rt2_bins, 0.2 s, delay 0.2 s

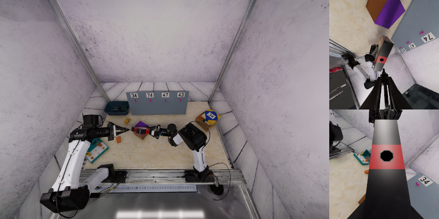R 277 60 177, 10 99 8, 79 -12 60, 30. L 214 195 287, 41 -76 -50, 88 19 43, 11. Camera -142 -67 893, 66 0 -75, 0 -100 0

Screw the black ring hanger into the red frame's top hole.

0 128 128 128 128 128 128 255 128 128 128 128 128 128 255
